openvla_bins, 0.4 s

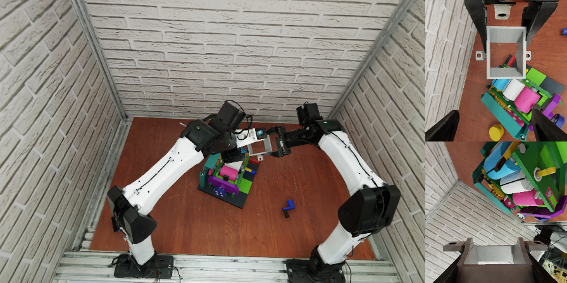R 188 13 799, -83 21 52, 18 98 -10, 64. L 85 4 728, 43 6 90, 18 97 -15, 82. Camera 905, 4 -61 -79

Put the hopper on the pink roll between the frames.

120 127 127 121 125 132 144 137 129 136 130 129 131 227
